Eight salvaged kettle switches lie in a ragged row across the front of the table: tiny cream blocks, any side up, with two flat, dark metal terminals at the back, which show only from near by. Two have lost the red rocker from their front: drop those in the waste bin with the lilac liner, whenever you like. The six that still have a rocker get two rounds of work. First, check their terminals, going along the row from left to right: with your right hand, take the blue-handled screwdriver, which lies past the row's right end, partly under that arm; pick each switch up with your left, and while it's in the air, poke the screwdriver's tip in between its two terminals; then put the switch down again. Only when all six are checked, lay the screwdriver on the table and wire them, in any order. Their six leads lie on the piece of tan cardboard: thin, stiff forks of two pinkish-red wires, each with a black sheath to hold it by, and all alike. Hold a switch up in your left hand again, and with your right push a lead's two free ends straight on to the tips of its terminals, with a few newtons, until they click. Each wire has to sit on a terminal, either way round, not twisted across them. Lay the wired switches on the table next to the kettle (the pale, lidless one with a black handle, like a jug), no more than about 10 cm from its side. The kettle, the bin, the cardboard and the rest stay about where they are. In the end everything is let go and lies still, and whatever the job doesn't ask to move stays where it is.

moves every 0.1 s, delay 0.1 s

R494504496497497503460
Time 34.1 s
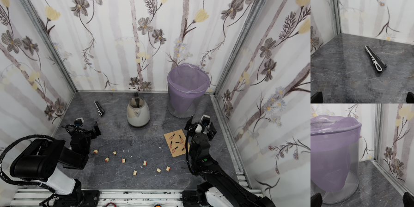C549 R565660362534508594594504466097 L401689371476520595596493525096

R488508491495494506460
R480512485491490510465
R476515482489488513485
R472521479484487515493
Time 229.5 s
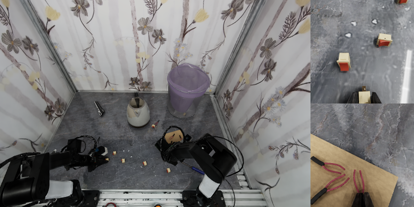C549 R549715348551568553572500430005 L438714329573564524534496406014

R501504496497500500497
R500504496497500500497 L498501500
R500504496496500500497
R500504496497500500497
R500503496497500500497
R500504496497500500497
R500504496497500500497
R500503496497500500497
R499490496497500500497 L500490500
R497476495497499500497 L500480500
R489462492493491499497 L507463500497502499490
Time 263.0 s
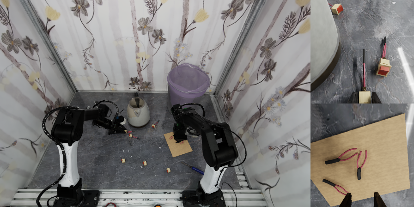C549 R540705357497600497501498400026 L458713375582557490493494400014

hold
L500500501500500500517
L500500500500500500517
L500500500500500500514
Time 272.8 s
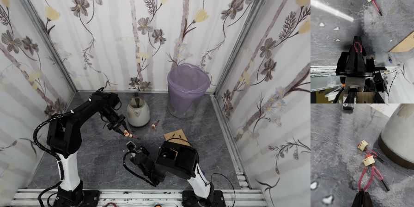C549 R474710347454536581577470557005 L464683351557575466573474564021

R486464504507500512496 L500497500
R489470503505500510496 L500498500
R495483501503500506496 L500498500
R498495500 L500498500
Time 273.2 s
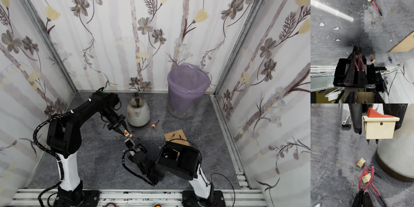C549 R470701349451526583580475555005 L464683351557575466573474564021

hold
R500502500
R500503500
R500503500
R500503500
R500503500
R500503499
R500502500
R500502500
R500502500
R500502500
R500502499
R500502500
R500502500
R500502500
R499498501499500503496
R498493503499501507497
R498493503499501507497
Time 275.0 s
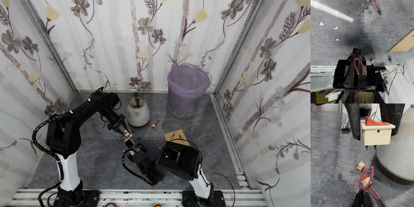C549 R470700349451526583580476555005 L464682351557575466573474563021

R499494503499500506496
R499495502499500505496
R499495501499500505496
R500495502500501504496
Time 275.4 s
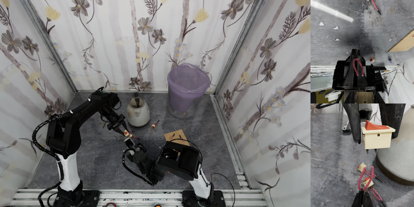C549 R469700349450525583580478555005 L464682351557575466573473563021

R500495502500501504497
R500495502500500503496
R500496501
R501497501
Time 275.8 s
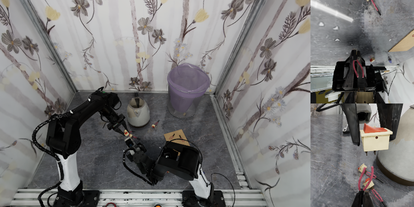C549 R469699349449524583581480555005 L464682351557575466573473563021

R501498501
R501498501
hold
hold
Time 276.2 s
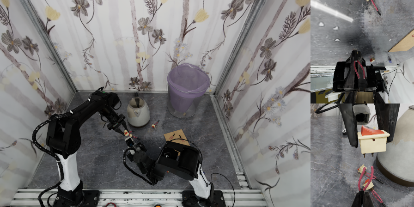C549 R469699349449524583581481555005 L464682351557575466573473563021

hold
R499498498
R498497496501499501497
R498497497
R498497497
R498498497
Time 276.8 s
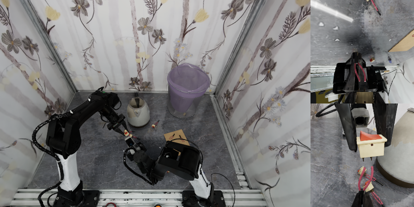C549 R469698349449523583581482555005 L464682351557575466573473563021

R497498497
R497496497500500501497
R497495498
R497495498501500501497
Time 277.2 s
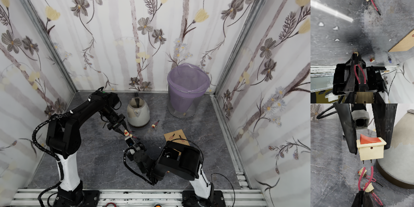C549 R468697349448522583581482555005 L464682351557575466573473563021

R496493498
R496492499
R495491499501500502497
R495491499
R495492499
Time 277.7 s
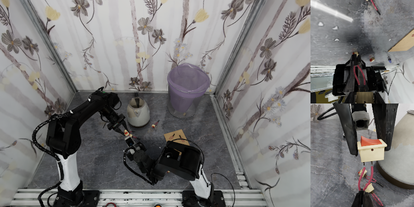C549 R468696349448522583581483556005 L464682351557575466573473563021

R496493499
R496493499
R496493499
R496493499
R496493499
R497494499
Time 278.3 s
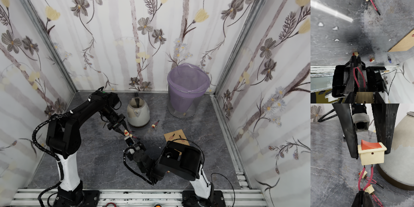C549 R468696349449522583582483555005 L464682351557575466573473563021

R497495499
R497495499
R497495499
R498495499
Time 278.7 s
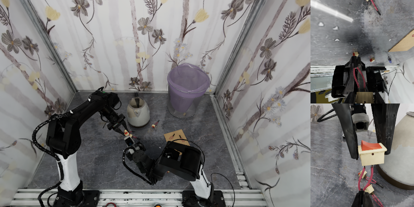C549 R468696349449522583582482555005 L464682351557575466573473563021

R498495499
R498495500
R498495500
R498496500
R498496500
R498496500
R499496500
R499496500501500502533
R499496500501500502533
R500499500501500500521
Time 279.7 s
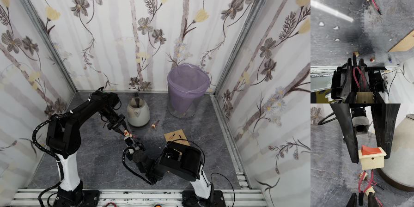C549 R466690349447516583582486555035 L464683350557575466573474564021

R506517499498500494500
R508527499496500491500
R508527499496501491500
R511527496497501491500
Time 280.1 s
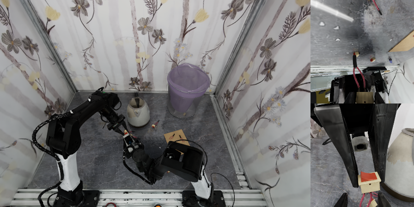C549 R465688349447514583583488555036 L464683350557575466573474564021

R512526492497501492500
R514523487498500494500
R515517484499500496500
R524513487498501496500 L494497507506502501490
